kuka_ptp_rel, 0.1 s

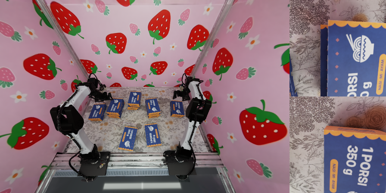R joints -13 127 120 -79 -11 -7, 440 -380 138, 12 18 -98, -10 -98 -19, 95. L joints 3 109 99 -65 15 2, 417 285 169, 26 -26 -93, -5 -97 25, 94. Camera -73 -51 800, 64 -1 -77, -1 -100 0

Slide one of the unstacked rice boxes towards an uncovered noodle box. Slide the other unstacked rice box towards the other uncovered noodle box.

R: PTP_REL {A1 -0.66, A2 1.28, A3 0.77, A4 0.11, A5 1.14, A6 6.39}
R: GRIP(95.3)
L: PTP_REL {A1 2.46, A2 3.04, A3 3.84, A4 -1.91, A5 -1.55, A6 -4.75}
L: GRIP(95.1)
